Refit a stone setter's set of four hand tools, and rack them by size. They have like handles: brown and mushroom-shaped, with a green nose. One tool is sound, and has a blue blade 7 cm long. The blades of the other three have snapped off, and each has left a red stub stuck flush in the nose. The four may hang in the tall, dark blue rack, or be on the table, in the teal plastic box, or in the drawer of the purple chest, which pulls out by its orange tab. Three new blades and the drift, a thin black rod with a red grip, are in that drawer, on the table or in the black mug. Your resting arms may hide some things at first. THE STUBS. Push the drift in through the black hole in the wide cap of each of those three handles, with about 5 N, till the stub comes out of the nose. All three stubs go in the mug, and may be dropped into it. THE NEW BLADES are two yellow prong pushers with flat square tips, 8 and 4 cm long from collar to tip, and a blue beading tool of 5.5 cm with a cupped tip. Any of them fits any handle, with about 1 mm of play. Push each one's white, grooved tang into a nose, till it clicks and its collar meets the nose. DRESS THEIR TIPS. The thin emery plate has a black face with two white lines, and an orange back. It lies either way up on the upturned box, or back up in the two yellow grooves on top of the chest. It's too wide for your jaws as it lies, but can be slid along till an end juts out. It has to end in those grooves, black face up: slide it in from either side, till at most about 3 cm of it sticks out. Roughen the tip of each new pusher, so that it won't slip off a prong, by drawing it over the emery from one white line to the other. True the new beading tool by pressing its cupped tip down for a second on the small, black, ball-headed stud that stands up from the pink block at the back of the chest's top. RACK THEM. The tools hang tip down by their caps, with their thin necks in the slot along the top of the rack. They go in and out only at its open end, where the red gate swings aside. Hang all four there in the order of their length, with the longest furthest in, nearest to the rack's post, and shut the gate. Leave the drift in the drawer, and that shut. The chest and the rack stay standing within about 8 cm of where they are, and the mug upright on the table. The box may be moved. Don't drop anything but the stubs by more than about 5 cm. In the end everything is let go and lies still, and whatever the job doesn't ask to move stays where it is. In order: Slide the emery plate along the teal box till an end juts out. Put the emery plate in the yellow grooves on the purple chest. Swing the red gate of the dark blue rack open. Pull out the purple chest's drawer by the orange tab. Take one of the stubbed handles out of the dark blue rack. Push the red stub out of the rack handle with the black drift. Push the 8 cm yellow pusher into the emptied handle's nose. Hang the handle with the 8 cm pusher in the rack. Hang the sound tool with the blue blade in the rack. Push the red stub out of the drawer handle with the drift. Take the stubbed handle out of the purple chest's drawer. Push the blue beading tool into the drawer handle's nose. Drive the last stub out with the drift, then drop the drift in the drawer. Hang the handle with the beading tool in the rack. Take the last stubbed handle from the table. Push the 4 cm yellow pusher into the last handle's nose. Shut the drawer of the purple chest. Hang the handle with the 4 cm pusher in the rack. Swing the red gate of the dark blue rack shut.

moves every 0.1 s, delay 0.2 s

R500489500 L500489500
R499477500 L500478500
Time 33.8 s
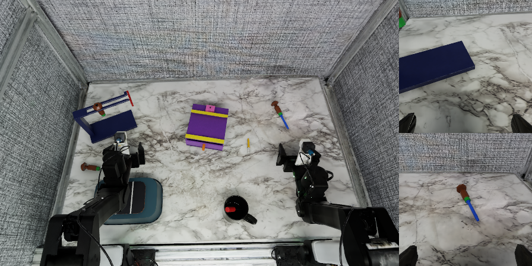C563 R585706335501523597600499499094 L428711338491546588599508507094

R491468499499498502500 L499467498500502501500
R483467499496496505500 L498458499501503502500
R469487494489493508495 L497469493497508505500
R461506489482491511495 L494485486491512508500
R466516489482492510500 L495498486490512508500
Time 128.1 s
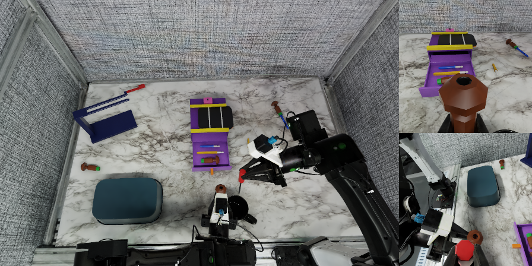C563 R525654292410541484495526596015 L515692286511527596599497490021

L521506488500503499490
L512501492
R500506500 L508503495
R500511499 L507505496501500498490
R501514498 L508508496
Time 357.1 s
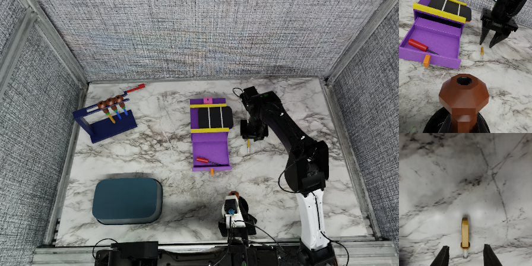C563 R549723347501600493600498493033 L526697281508544590596473505020

R499496501
R499497501
R499499500
hold
hold
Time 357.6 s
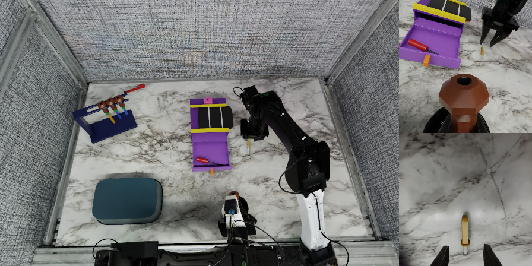C563 R549722347501600494600498493033 L526697281508544590596473505020

R499506500
R498510499
R498514499
R498510502
R497508503
R496508504502499501500
R496511502
R496512502
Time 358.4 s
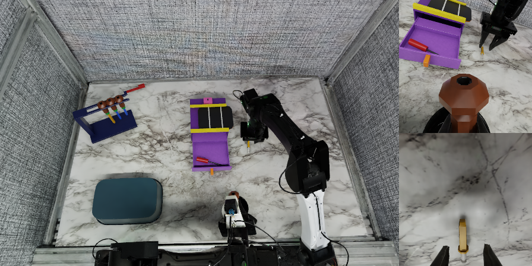C563 R549725346502600493600498493033 L526697281508544590596473505020

R496513501
R496510502
R495506503
R495504503
R496504502
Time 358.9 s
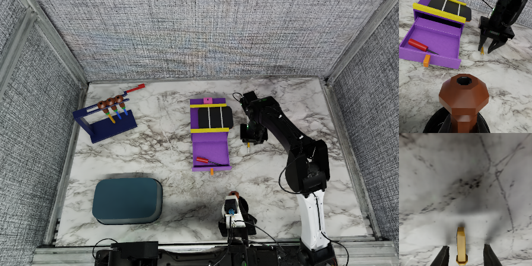C563 R549728346502600493600498493033 L526697281508544590596473505020

R496504501
R496504501
R496503500
R497502501
R498502500
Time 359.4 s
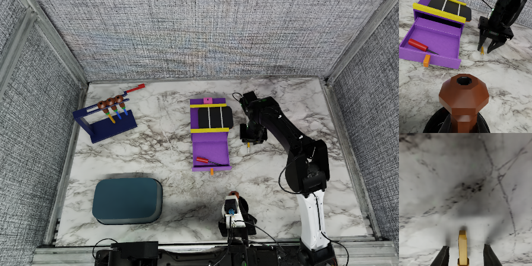C563 R549728346501600494600498494033 L526697281508544590596473505020

hold
hold
hold
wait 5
R501501499500500500467
R501501499500500500467
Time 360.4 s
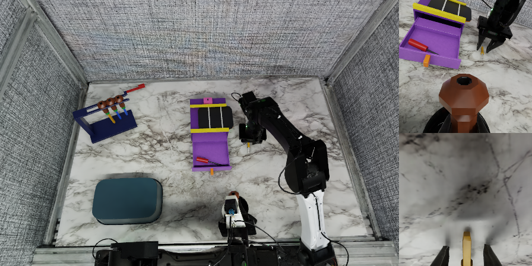C563 R548729347501600494600499494033 L526697281508544590596473505020

R500500500500500500487
R500500500500500500494
R500500500500500500494
R500500500500500500494
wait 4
R500481501 L495486503505505501490
R500462501 L490472507510511502490
R490453496499504506494 L485459510515516502490
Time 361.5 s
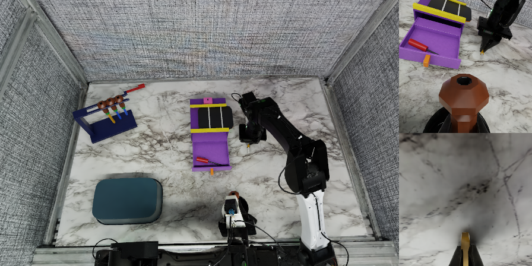C563 R548729346501600494600498494007 L527697281508543590596474504020

R481454490498508511494 L486445513518518501490
R474466479495512516494 L491440514520519499490
R468471477494514519494 L493440514521519500490
R464474477494516521494 L493443512522520501490
R463476479494516523494 L495443510521521501490
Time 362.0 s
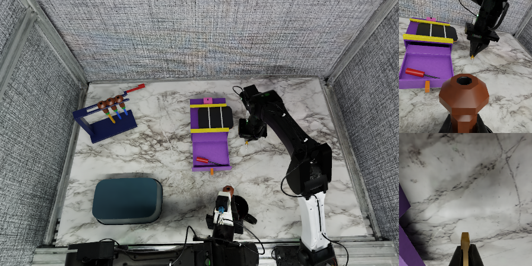C563 R543716343490599492599509485007 L518684285527529592595480478019

R462476480493516523494 L495446508521523500490
R462473482493516524494 L495448507521524500490
R462470482493516524494 L495454505521525500490
R463469481492515525494 L495458503521525501490
R464467480491514525494 L496464500522526501490
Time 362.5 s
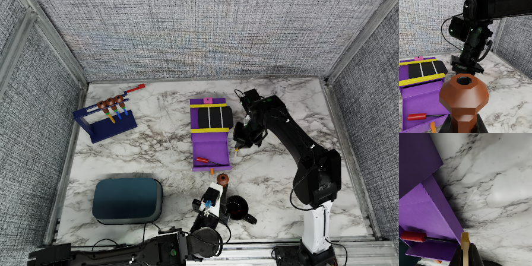C563 R531711333465592485589528465007 L513669291547512588588491454020

R464466479490513525494 L495469498522527501490
R466465478488512525494 L496475496522528501490
R468463476487511525494 L496478494522529501490
R470461476486509524494 L497482491523530500490
R473460474485508524494 L497486489523530500490
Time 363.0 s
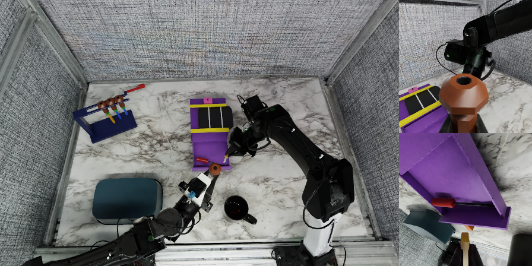C563 R521702323441578480573541446007 L507662298566499576575507435020

R475459473484507524494 L497487486523531500490
R478459470483506524494 L497487484524531499490
R481460472483504523494 L497488483524530499490
R484462475485503521494 L498489481523528499490
R487466480487502519494 L498486478521526499490
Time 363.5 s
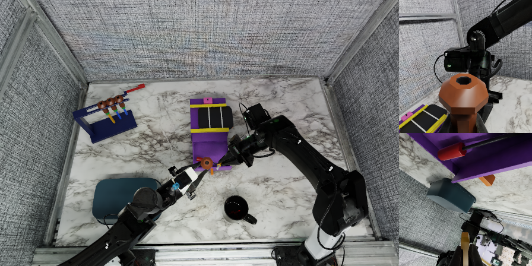C563 R514692310423558472557543430007 L502663303583491555556522420020

R490473487491501514494 L499484477518520498490
R491475490493500513494 L498485478516517498490
R492477491495500512494 L497486482515514498490
R494478489495499511494 L496489487514512498490
R495478490495499510494 L496489489513510498490
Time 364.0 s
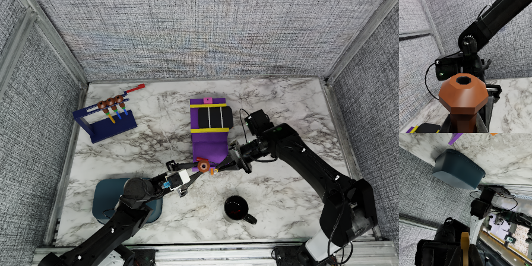C563 R512687305416543468550539423007 L501663301592486535538533413020

R495479492496499510494 L496488488512509498490
R496481492496499509494 L496486489512509497490
R496482491496499509494 L496486490512508497490
R496481492497499509494 L496487492511507498490
R496483494498499508494 L497486491509506498490
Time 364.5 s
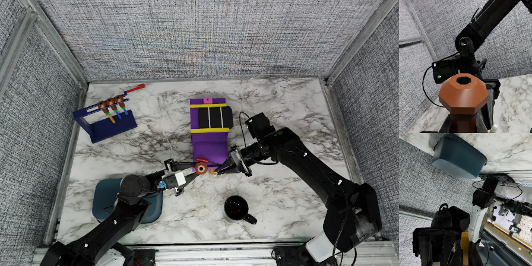C563 R511684301414536465548537420007 L500664301595484527531538413020

R497485497500499507494 L497486491508505497490
R497487499500499506494 L498488491506504497490
R498488499501499505494 L498490493505503498490
R498488499501499505494 L498490493505502498490
R498488499501499505494 L498490494504502498490
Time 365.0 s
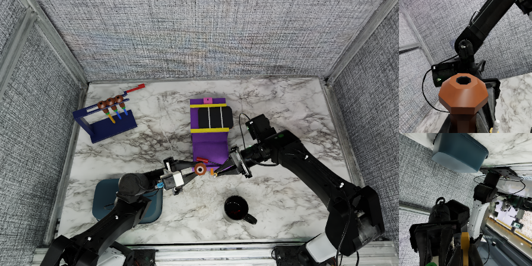C563 R510682300413534465546536419007 L500663301596483523528542413020

R498489499501499505494 L498491494504501498490
R499492499501499503494 L498492496503501498490
R499496500 L498494497
L499497498
hold
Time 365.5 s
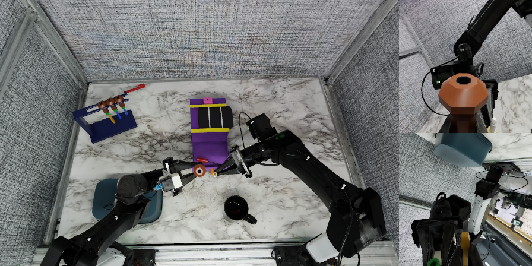C563 R510680300412530464546538420007 L499660299596481521527544415020

hold
hold
L500502501
hold
hold
hold
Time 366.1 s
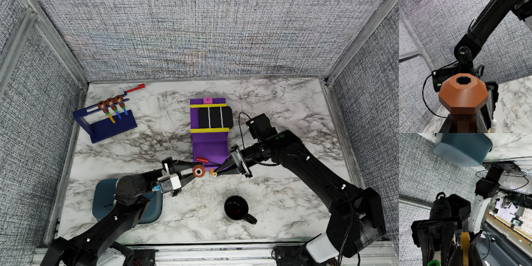C563 R510679300412530464546539420007 L499660299596480520527545415020

hold
hold
hold
R491503510
R484505519
R484506519
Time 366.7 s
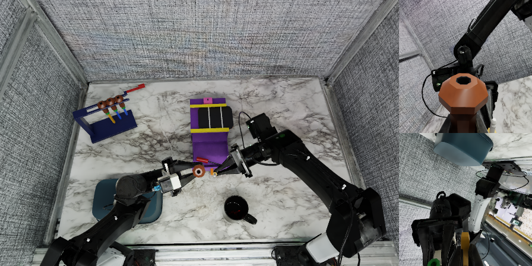C563 R509679300412530464546540420007 L499660299596480520527545415020

R484510520
R485509518499502498494
R484508520
R487508517
R490500509500502498494
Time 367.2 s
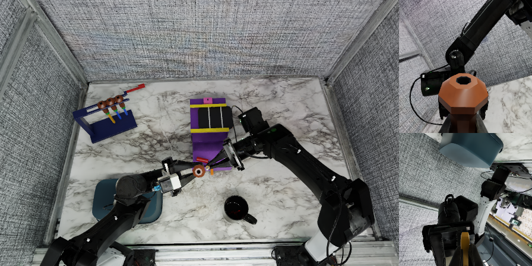C563 R503678306412529463546541421007 L499660299596480520527545415020

R493491500500502497494
R495492499500502498494
R498494501
R500496503501502498494
R501497504502502499494
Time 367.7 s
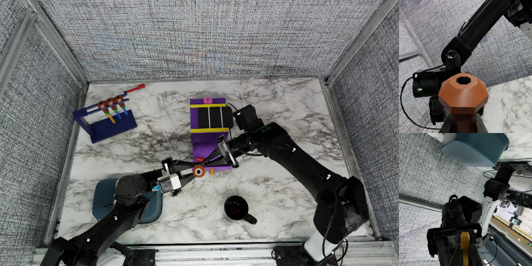C563 R500677306412529462547539421007 L499660299596480520527545415020

R501497503502502499494
R501500503502502498494
R501499502
R501499502
R501499501
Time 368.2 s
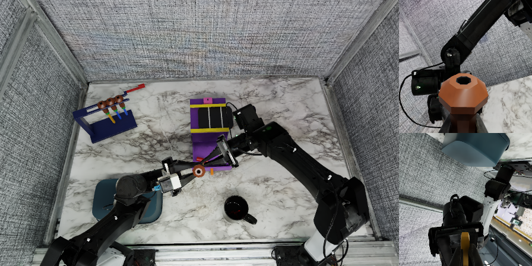C563 R500677307412531464546539420007 L499660299596480520527545415020

hold
hold
hold
hold
R501498499
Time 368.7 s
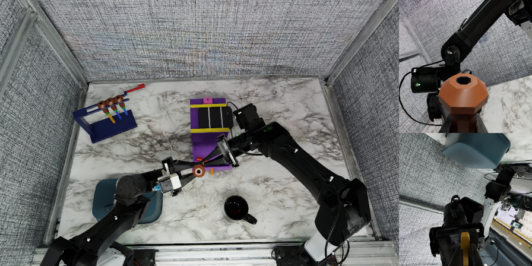C563 R500676307412532465546540421007 L499660299596480520527545415020

R501496498
R501494497
R501493496
R500493495
R499493494
R499495495
R499496495
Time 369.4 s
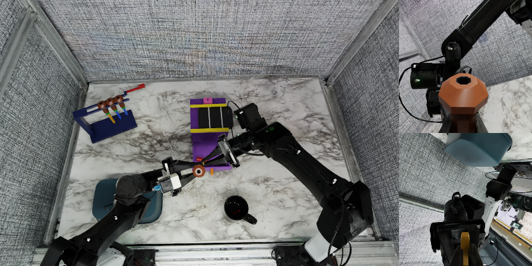C563 R500674306412532466545541421007 L499660299596480520527545415020

R499497496
R499497496
R499497496
R499497496
R499497496
R499498497
R500499498
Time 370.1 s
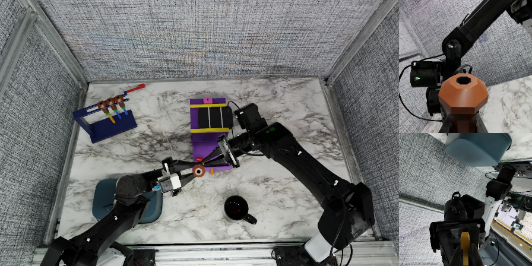C563 R500673306412532465546540421007 L499660299596480520527545415020

R500499499
hold
hold
R499496498
R499494497
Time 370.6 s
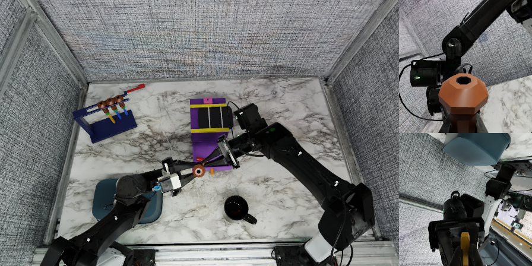C563 R500673305412532465546540420007 L499660299596480520527545415020

R499492496
R499491495499500500494
R499489494499499501494 L500504501498500501490
R499487493500499502494 L500508502497499502490
R498487493500498503494 L500511504495499502490
R498483492501497505494 L500515505493499503490
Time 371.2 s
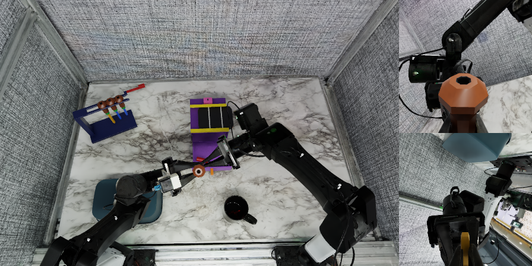C563 R500671304412532465546539420007 L499660299596480520527545415020

R497480490502497505494 L500518506492499503490
R497477489502496506494 L500521507491498504490
R497476489502496507494 L500522507490498504490
R497476490502496507494 L500521507490498504490
R498479491502497507494 L500519507491498504490
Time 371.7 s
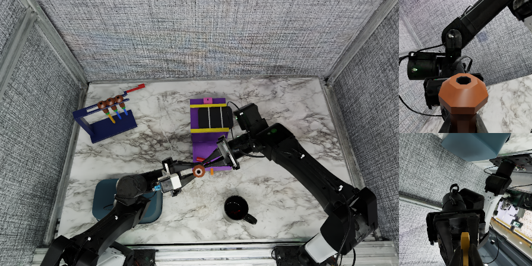C563 R500670303412532464547539420007 L499661299596480520527544415020

R498481492502497506494 L500517506492498503490
R499484495502498505494 L501513504494499503490
R500488496502498504494 L501509503495499502490
R500488497502499504494 L501508503495500502490
R500491498501499503494 L501506502496500502490
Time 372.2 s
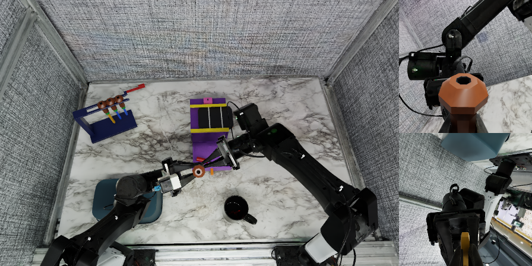C563 R500670303412532464546538420007 L499661299596480520527545415020

R500493499 L502504501497500501490
R501495500501500502494 L502501500499500501490
R501497501500501501494 L502498499500501500490
R501498501 L501497499
R501498501 L501497499
R501498501 L502497499
R501498501 L502497498
R501498501 L502497499
R501498501 L501497499
R501498501 L501498499
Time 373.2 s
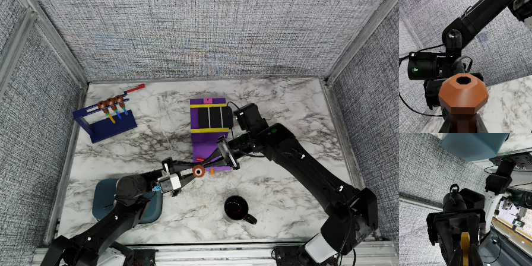C563 R500670303412532465546537419007 L499660299596480521528545415020

hold
hold
hold
hold
R500501499500499500522
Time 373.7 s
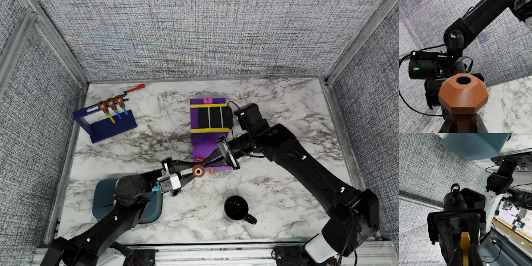C563 R500669303412532465546539420007 L499660299596480521528545415020

R500500499500499500522
R500501500500500500516
R500503501 L500496499
R500504502 L500495499503500499490
R500505502 L499495499503500499490
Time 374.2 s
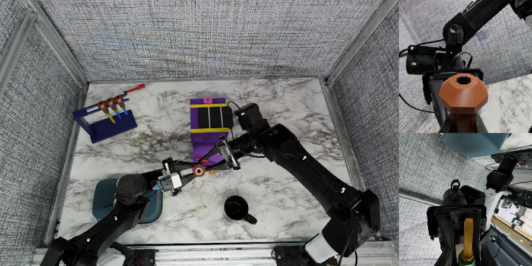C563 R500668302412530464546539420027 L499661299596482521527542414020

R506503504 L499495499503500499490
R511501506 L499495499503500499490
R514499507 L500495499503500499490
R514497507 L500496499
R511499505 L500497500
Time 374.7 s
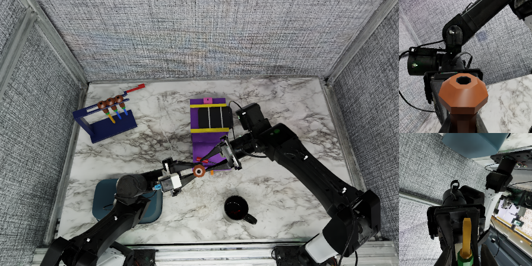C563 R502667303411531465545540420027 L499661299596481520527543414020

R509502503
R508503503497498499500
R508504504497499499500
R507505505497499499500
R505506503496499499500
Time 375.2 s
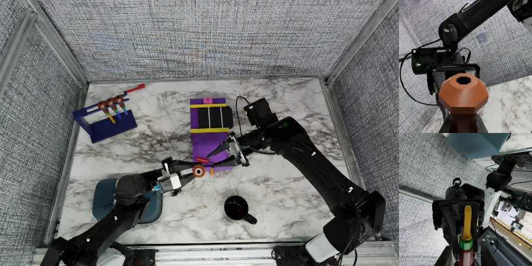C563 R506665305411532466545542421027 L499660299596480520527545415020

R502505503496499499500
R500506503496499499500
R500506503496500499500
R500506504497500499500
R500505504497500499500
